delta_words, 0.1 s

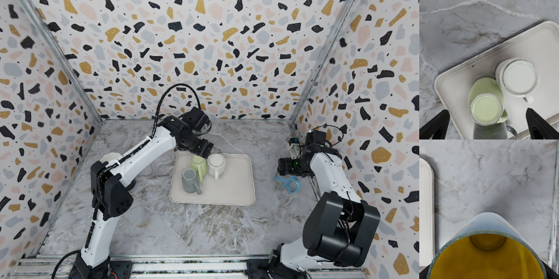R 346 671 397, -2 94 34, 100 2 0, 84. L -31 629 471, 25 90 36, 88 -5 -47, 87. Camera 792, 1 77 64, 100 -2 0

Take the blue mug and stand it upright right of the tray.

R right 2 up 3 near 3 tipnear 2 ccw 1 tipright 1 close 41 L left 7 down 21 near 9 tipnear 3 cw 1 tipleft 5 close 1
